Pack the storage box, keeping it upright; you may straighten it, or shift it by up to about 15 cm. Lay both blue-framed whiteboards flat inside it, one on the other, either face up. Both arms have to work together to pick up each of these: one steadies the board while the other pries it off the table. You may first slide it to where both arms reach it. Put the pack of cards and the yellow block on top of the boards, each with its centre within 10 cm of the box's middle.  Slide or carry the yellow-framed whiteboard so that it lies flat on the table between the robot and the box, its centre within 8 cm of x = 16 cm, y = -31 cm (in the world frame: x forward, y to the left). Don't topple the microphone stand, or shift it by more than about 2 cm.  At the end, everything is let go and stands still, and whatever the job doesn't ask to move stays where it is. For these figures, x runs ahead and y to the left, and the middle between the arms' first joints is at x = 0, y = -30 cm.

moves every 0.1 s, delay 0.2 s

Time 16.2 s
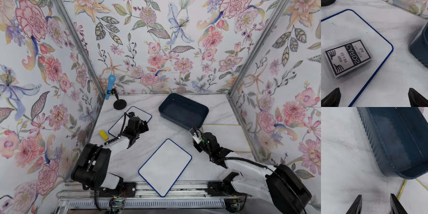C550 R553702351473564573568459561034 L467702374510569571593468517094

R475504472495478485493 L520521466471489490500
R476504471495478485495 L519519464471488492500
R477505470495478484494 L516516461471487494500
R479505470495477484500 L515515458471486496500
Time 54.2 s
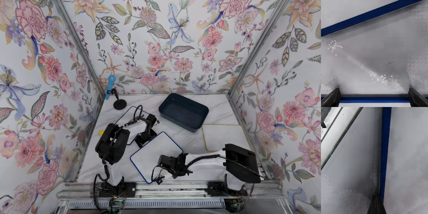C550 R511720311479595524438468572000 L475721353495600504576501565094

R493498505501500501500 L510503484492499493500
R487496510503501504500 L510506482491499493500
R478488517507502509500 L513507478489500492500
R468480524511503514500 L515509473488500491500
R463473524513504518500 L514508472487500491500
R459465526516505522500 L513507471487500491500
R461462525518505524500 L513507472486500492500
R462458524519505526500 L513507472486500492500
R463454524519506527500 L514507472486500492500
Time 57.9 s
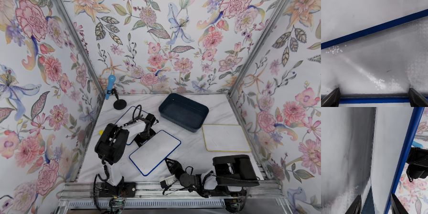C550 R507702317437523574478403511039 L473720355493599508575500567094

R494473501500501511500 L514503478491500494500
R494473501500501511500 L512503480491500494500
R493474501500501511500 L510503482491500495500
R493476502500501511500 L507503485491500495500
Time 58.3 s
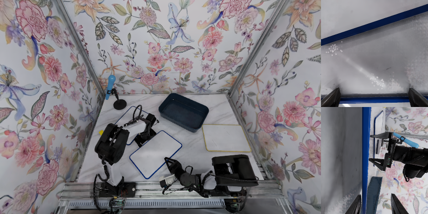C550 R507701317436521574480403511039 L474720355494600508575499566094

R492476502500501511500 L505503487492500495500
R491474502500500512500 L503503489492500495500
R491474502500500512500 L504503489491500495500
R491474502500500512500 L505503488492500495500
R491475501500500512500 L505503488492501495500
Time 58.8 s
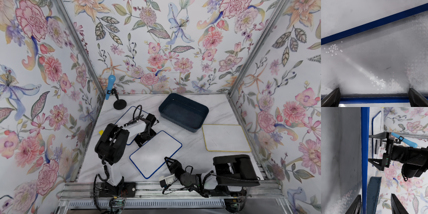C550 R507700317436521574480403511039 L474720355495600507574499567094

R491474501500500512500 L505503488492501496500
R492476501500500511500 L505504488492501496500
R493481501500501509500 L505503488493501496500
R496489501500501505500 L505503488493501496500
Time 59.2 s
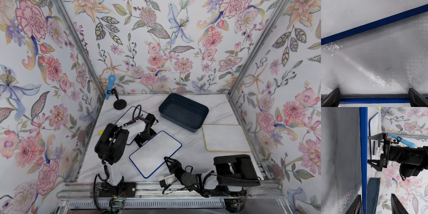C550 R505696317434516573487401511039 L474720355496600507574499567094

R499497501 L505503489493501496500
L505503489493501497500
R501502501 L505503489493501497500
R501502501 L505503489493501497500
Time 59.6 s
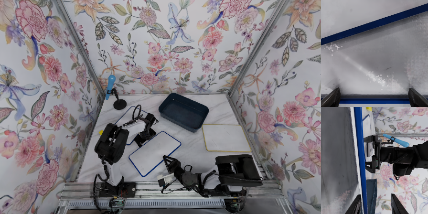C550 R504694317433514573491401510039 L474720355496600506574499567094

R501502501 L504503489494500497500
L504503489494500497500
R501502501 L503503489494500498500
R501502501 L503503489494500498500
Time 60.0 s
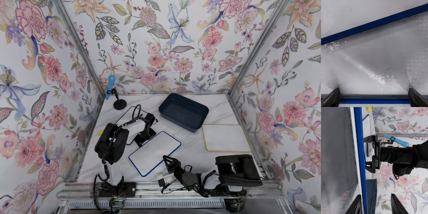C550 R504694317434514573491401511039 L474720355497600505574499567094

R501502501 L504503489494500498500
R501502500 L503503489494500498500
L503503490495500498500
L503503490495500498500
L502503491495500498500
L502503491496500498500
L502503491496500498500
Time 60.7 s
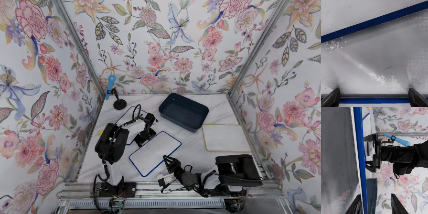C550 R505694317434515574490401511039 L474720354497600504574499567094

L502503491496500499500
L502503491496500499500
L502503491496500499500
L502503491496500499500
L502503491496500499500
L502503491496500499500
R496501504495500496500 L502503491496500499500
R493503508491500492500 L502503491496500499500
R491508509487499489489 L502503491496500499500
R492520508485498485489 L502503491496500499500
R497534502483497480477 L502503491496500499500
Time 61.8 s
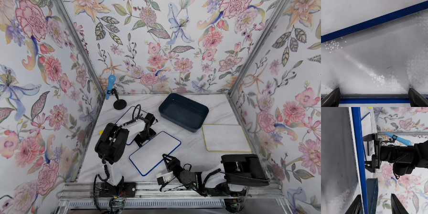C550 R503690320435518574491402516036 L474720354498600504574499567094

R502538497482497478482 L502503491496500499500
R505532494486497483478 L502503491496500499500
R507526494491498489487 L502503491496500499500
R505518496495499494492 L502503491496500499500
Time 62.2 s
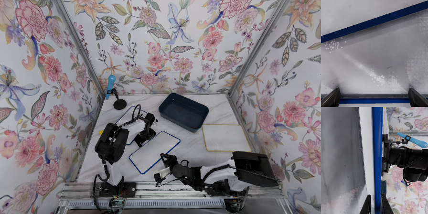C550 R502697320439541568473409531007 L474720354497600504574499567094

R500506500499500499495 L503503491496500498500
R500504500499500500495 L502502492496500498500
R500504500499500500495 L501501493496500498500
R500501499501500501495 L499496495496500499500
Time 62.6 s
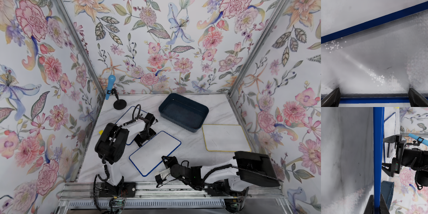C550 R502699320440544567471410533006 L474720354498600504574499567094

R501498498502499502495 L498490497496500499500
R502490498504500504495 L496480500496500499500
R502483499507501506495 L493469504
R500470504508504507495 L486459514502499502500
R497459509509507509495 L477454526507498505500
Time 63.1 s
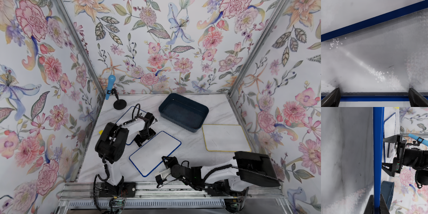C550 R503698319440542568472409531006 L475718352502600496574501567094

R494455518506510508495 L467456535512497507500
R491453524504512506495 L461459539514497509500
R492458525502512504495 L460464537514498511500
R498465531501515503495 L458468537515498512500
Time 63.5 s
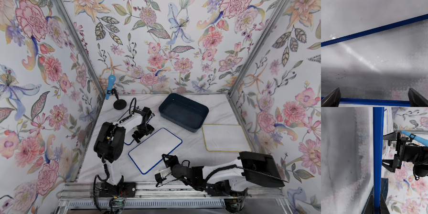C550 R500689322442537572477407530006 L468710359501600499570501572094

R503470535500518502495 L456472537515497513500
R504473538499519501495 L452475537515496513500
R506475540499521501495 L450476539515496514500
R508479542499522501495 L449479540514496514500
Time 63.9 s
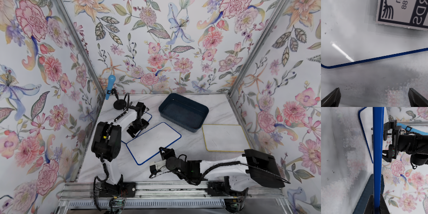C550 R499682329449539577480408534006 L460707366496600505567499575094

R511481543499523501495 L450481540513496515500
R513481544500524502495 L449485540512496516500
R514482542501523502495 L449484541513496516500
R513488537500521500495 L448481544514496516500
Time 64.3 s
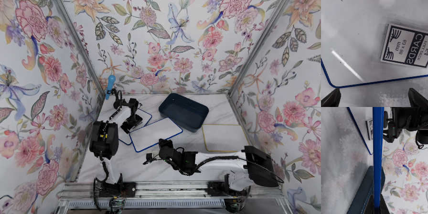C550 R500676341464542583487409540006 L448706373489599509562500578094

R515494535499520498495 L447480548515496516500
R517493537499520499495 L446482549514496517500
R518494536499519498495 L447483548513496517500
R520496534500519497495 L449484549513496516500
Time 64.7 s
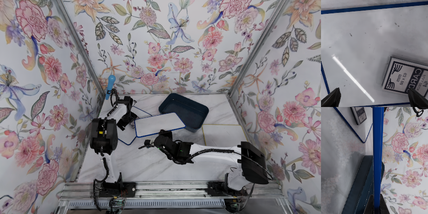C550 R502672352479543588496410543006 L437707382482598513558500582094

R520498534500519497495 L450485549512496516500
R521499532500519497495 L451485549512496516500
R523500533500519497495 L453490548511497516500
R525500533500520496495 L454493547510497515500
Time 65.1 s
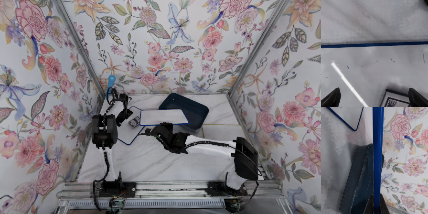C550 R507670365496545589505411545006 L426711394475596515554501584094

R525501532500519496495 L455494546510497515500
R529502534501520495495 L463488536509498514500
R532504535501521495495 L471480524509499513500
R530504530501519495495 L477473518509499512500
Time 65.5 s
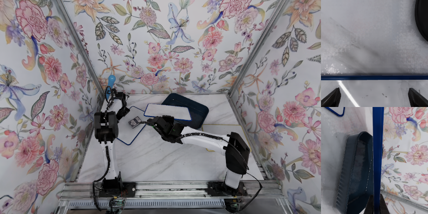C550 R513670375512547588513412545006 L419718402472595515552502586094

R532506529501519495495 L479471517509499511500
R532507526502518494495 L479472517509499511500
R531508525502518494495 L479471517509499511500
R524506517502514494495 L481474515508499510500
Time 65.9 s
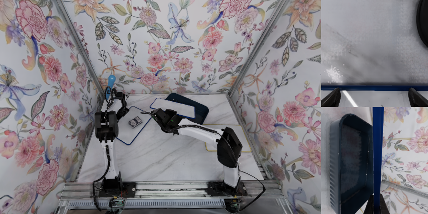C550 R521672385527547584520412543006 L418717403470594516552502585094

R521506513502512494495 L484478510506499508500
R520505510502510494495 L489483505504499506500
R519505511502509494495 L493487502503499504500
R519505511502509494495 L497489501502499502500
